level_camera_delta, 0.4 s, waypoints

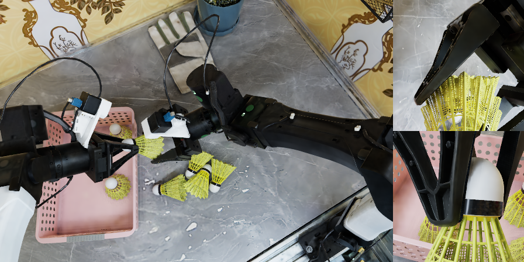R -89 605 177, -87 41 -29, -33 -3 94, 63. L -134 569 162, 77 54 35, 64 -58 -50, 31. Camera 745, 0 95 33, 100 0 0

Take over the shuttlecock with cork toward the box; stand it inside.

R499498498500499501495 L498497500502498501485
